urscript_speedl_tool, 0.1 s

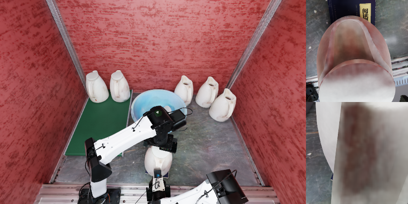R 40 754 184, -4 55 83, 100 -4 8, 23. L 54 628 283, 7 100 4, 97 -5 -24, 89. Camera 867, 2 74 67, 100 -3 0

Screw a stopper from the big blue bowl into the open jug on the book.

speedl(in_tool([0.000, 0.000, 0.000, 0.00, 0.00, 0.00]), a=5) # right
rq_move(255) # right
speedl(in_tool([0.003, -0.002, -0.002, -0.02, 0.02, -0.03]), a=5) # left
rq_move(0) # left
